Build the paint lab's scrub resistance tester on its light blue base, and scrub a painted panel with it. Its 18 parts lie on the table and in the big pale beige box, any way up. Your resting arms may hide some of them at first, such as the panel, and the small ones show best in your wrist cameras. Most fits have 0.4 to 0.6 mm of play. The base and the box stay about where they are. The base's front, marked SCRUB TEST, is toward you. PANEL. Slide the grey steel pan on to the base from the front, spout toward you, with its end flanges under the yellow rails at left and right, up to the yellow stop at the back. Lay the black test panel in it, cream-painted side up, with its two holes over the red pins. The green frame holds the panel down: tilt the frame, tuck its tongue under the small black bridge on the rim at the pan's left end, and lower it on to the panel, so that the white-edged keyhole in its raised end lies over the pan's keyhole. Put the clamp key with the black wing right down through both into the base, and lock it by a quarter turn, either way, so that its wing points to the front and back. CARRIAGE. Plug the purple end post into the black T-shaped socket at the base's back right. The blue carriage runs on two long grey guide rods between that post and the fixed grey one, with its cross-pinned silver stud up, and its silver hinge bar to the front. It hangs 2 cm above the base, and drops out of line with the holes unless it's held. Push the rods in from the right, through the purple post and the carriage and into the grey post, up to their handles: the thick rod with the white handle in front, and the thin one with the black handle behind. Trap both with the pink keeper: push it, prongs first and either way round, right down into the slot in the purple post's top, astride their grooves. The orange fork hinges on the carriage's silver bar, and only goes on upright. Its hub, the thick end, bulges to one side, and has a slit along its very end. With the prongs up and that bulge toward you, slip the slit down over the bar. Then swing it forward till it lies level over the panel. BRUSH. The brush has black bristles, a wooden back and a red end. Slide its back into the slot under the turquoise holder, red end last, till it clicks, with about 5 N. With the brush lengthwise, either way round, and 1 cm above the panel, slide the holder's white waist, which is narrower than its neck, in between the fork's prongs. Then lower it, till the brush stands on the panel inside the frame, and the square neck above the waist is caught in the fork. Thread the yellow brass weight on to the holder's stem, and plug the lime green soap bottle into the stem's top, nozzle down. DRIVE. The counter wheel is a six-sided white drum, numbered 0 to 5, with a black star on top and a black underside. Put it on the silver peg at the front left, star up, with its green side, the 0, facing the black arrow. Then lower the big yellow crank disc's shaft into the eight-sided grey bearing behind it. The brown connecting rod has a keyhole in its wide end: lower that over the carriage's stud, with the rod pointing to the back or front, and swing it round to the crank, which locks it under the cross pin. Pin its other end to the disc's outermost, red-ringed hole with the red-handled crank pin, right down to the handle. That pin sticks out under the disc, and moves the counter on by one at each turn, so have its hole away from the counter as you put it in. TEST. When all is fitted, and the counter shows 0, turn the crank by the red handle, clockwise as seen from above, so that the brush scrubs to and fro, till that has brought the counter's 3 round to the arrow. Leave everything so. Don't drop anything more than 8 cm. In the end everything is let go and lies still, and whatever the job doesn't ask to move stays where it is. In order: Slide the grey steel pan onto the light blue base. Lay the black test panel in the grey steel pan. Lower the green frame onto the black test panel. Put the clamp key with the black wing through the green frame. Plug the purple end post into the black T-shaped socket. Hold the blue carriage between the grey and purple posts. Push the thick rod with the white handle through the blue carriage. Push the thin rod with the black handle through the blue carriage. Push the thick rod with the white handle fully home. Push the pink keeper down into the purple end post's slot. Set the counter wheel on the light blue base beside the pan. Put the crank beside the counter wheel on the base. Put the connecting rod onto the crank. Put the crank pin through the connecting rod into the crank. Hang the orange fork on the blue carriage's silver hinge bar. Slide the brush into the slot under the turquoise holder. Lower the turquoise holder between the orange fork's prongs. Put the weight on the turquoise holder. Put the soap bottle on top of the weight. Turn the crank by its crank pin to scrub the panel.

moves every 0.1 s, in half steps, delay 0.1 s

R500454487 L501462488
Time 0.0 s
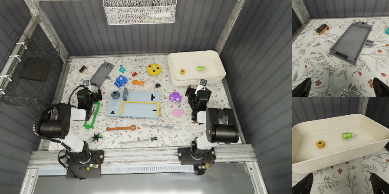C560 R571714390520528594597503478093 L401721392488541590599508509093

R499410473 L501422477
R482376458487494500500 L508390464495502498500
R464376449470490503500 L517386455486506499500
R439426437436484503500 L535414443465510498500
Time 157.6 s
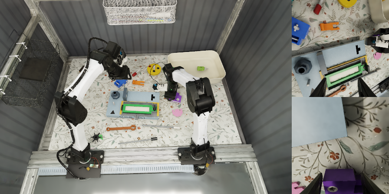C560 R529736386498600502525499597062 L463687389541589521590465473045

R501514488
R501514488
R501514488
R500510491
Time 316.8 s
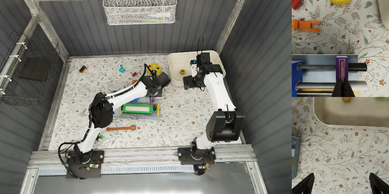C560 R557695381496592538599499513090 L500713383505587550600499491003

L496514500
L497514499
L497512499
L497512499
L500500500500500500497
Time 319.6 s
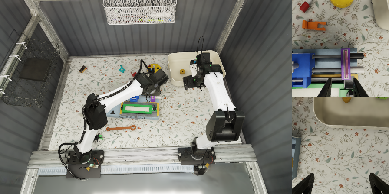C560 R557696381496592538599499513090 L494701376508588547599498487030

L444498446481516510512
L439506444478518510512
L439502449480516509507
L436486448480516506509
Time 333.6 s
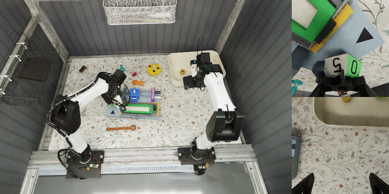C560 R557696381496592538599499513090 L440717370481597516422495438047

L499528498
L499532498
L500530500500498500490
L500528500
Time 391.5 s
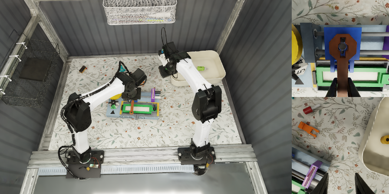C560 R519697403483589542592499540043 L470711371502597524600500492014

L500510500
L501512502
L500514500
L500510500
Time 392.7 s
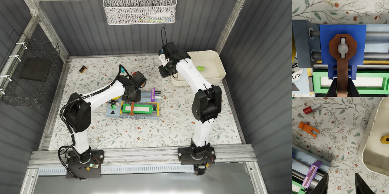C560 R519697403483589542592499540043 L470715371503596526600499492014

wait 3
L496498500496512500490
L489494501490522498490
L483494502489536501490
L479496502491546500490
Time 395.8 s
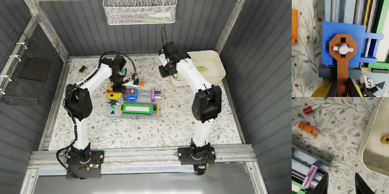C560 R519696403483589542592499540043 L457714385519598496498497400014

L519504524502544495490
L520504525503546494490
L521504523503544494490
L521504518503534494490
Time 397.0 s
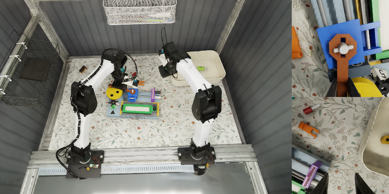C560 R519696403483589542592499540043 L458715388518598491469497405014

L510502506
L506502503
L504502503
hold
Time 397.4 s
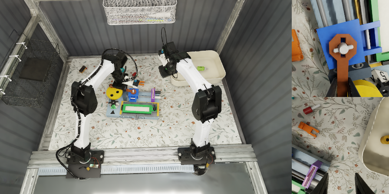C560 R519696403483589542592499540043 L459715388520598490468497405014

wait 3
L500500500
L500500500500500500530
L500500500500500500530
L499500498498500501523
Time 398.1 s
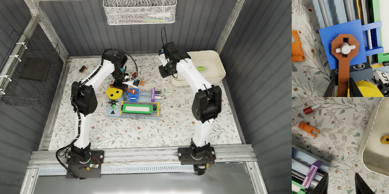C560 R519696403483589542592499540043 L460715390521597492468499405031

L492500486493500504500
L491500482491500505500
L491500482491500505500
L492500484493500504500
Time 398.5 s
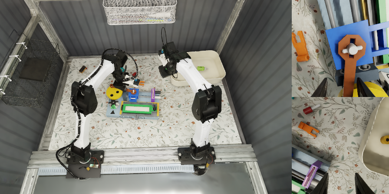C560 R519696403483589542592499540043 L460715390522597493468500405043

L494500489
L497500495
hold
hold
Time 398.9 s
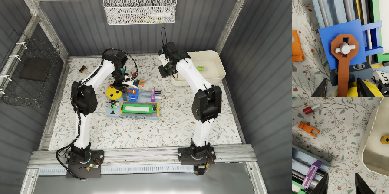C560 R519696403483589542592499540043 L459715389521597490468497405043

hold
hold
L498484501
L496468502
L503444530504476498500
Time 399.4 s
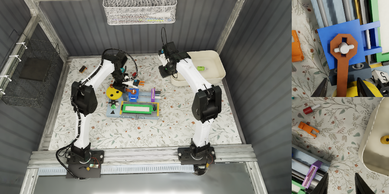C560 R519696403483589542592499540043 L459714389520597490468497405043

L510430558507454496500
L517456586509428491505
L515490596507412487505
L513522602503402480506
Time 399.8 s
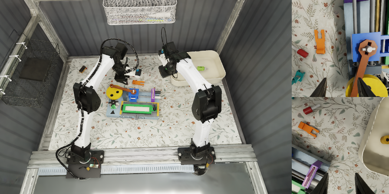C560 R519696403483589542592499540043 L463704399526597502488505401046

L520528618507398476500
L523518633515400469505
L526504642521402464500
L522506640525412462500
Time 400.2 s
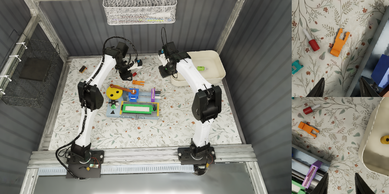C560 R519696403483589542592499540043 L465711412530594513534502406052

L518510636525422462500
L509528606518438470500
L502550576509452479500
L496552548502468487500
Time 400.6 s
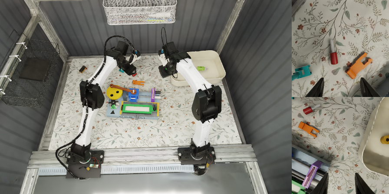C560 R519696403483589542592499540043 L467714426536588531565500424053

L494540535503478494500
L494516531507486496500
L494504528510490497500
L494498526511492499500
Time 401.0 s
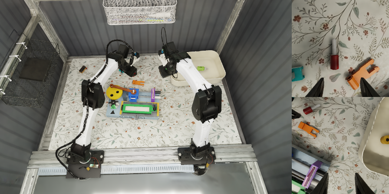C560 R519696403483589542592499540043 L467721428536588531571496430053

L493500524509494500500
L492498523509494500500
L492496523509496500500
L492498520509496500500
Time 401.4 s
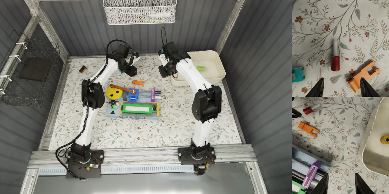C560 R519696403483589542592499540043 L467721429536587533572496431053

L494500514504498500500
L497500506
L502494504
L504496503
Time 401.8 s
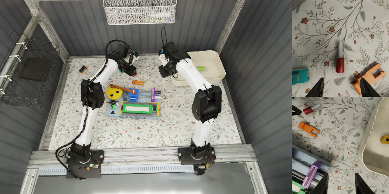C560 R519696403483589542592499540043 L466721431535587535573498432053

L504494503
L503496501
L502496499
hold
hold
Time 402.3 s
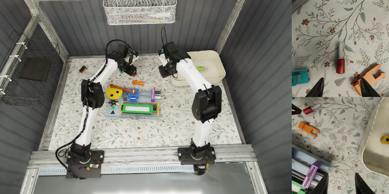C560 R519696403483589542592499540043 L466721431536586536573498432053

L503522505501504502500
L506538511501508502500
L508548514503510501500
L508550511503510501500
L508538511503508501500
L506532508502506499500
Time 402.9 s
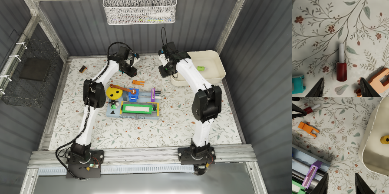C560 R519696403483589542592499540043 L467727433535587535572499431053

L507532505
L507526505
L507522505
L508514502504506498500
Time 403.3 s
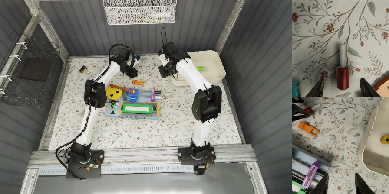C560 R519696403483589542592499540043 L467733434535587534572499430053

L509514504504506498500
L508516502
L506518499
L504520495
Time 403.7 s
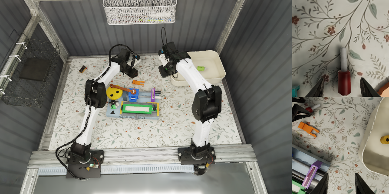C560 R519696403483589542592499540043 L468732435536586537572500430053

L505520493
L505518493
L504516491
L504516491
L504516491
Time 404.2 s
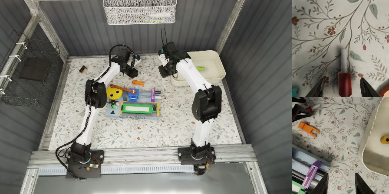C560 R519696403483589542592499540043 L468733436536586537571500430053

L503510494
L504504498499502498460
L504500498500500500460
L502500499500500500465
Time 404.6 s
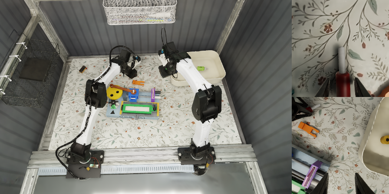C560 R519696403483589542592499540043 L468735435537586535570499429027

L499502498500500500481
L497500499500498500482
L499500498498498501482
L498500496
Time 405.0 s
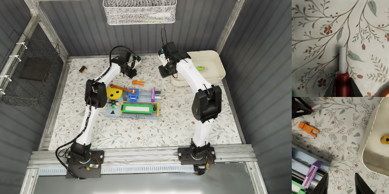C560 R519696403483589542592499540043 L469735435537586536570499428019

L495500496
L495500496
L496500497
L498500496
L496500497
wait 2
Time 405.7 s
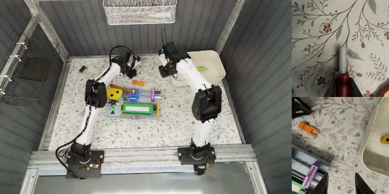C560 R519696403483589542592499540043 L468735434537586535570499429019

hold
hold
L499488503
L498476501
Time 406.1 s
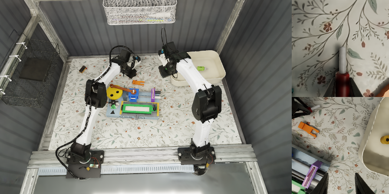C560 R519696403483589542592499540043 L468735434536587534570499429019

L488450482487484489490
L479426466472470477490
L474412451455450463490
L467398443444438455490
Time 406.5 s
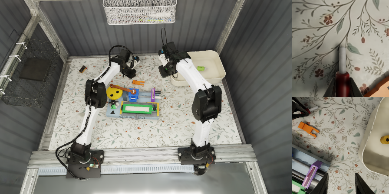C560 R519696403483589542592499540043 L466735431536589528576490436019

L466386441440428451490
L473378442439426449490
L479378443440428451490
L481380447442430451490
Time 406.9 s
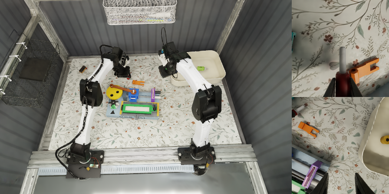C560 R519696403483589542592499540043 L458728423544589513588460475019

L480384450444432455490
L475386450443434458490
L474392448442436459490
L474402446440438460490
